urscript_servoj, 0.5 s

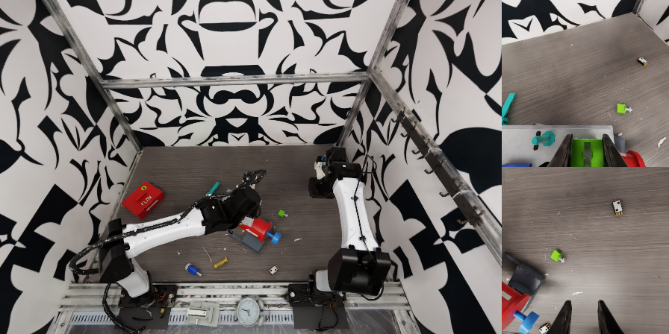R joints -7 81 83 -73 -8 -4, 302 -315 216, 33 9 -94, -1 -99 -10, 23. L joints -64 98 83 -28 -31 -27, 285 -76 217, 73 -31 -60, -38 -92 1, 26. Camera -133 -87 921, 62 1 -78, 0 -100 -2
servoj([-0.1206, 1.4144, 1.4440, -1.2701, -0.1356, -0.0658]) # right
rq_move(191) # right
servoj([-1.1131, 1.7164, 1.4562, -0.4822, -0.5462, -0.4701]) # left
rq_move(181) # left

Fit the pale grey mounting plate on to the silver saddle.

rq_move(192) # right
servoj([-1.0829, 1.6711, 1.3930, -0.4197, -0.4013, -0.3175]) # left
rq_move(255) # left
